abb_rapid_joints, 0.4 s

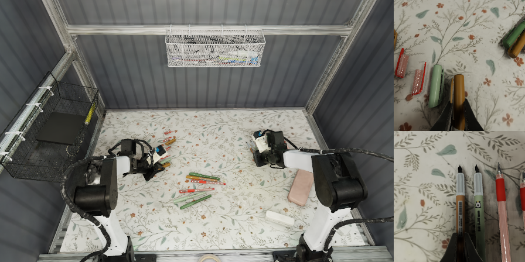R joints 7 107 55 -4 -6 -9, 427 -226 15, 55 19 -81, 32 -95 -1, 10. L joints 3 105 52 -12 41 54, 374 215 24, 35 -63 -69, -87 -49 1, 15. Camera -134 61 877, 64 -1 -77, -2 -100 -1
T_ROB_R: MoveAbsJ [7.0,106.6,55.5,-3.8,-6.2,-9.1], vmax, fine, tool0;
T_ROB_R: g_MoveTo 9.5;
T_ROB_L: MoveAbsJ [3.1,105.1,51.9,-11.7,41.2,53.9], vmax, fine, tool0;
T_ROB_L: g_MoveTo 15.5;

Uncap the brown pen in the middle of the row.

T_ROB_R: MoveAbsJ [6.8,107.0,53.9,2.0,-5.2,-7.3], vmax, fine, tool0;
T_ROB_R: g_MoveTo 24.5;
T_ROB_L: MoveAbsJ [3.9,104.6,56.2,-18.9,43.1,57.5], vmax, fine, tool0;
T_ROB_L: g_MoveTo 26.2;
